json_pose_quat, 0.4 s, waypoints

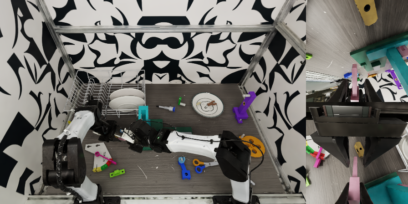R 258 177 122, 36 62 -69, 93 -28 23, 14. L 277 224 111, 2 -56 -83, 93 -28 22, 26. Camera -125 73 887, 63 -2 -78, -1 -100 1
{"right": {"position": [0.258, 0.177, 0.122], "rotation": [0.138, -0.713, -0.583, -0.366], "gripper": 0.014}, "left": {"position": [0.277, 0.224, 0.111], "rotation": [0.246, 0.785, 0.546, -0.157], "gripper": 0.026}}

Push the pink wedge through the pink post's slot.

{"right": {"position": [0.188, 0.082, 0.119], "rotation": [0.286, -0.646, -0.620, -0.342], "gripper": 0.000}, "left": {"position": [0.271, 0.257, 0.165], "rotation": [0.242, 0.790, 0.540, -0.163]}}
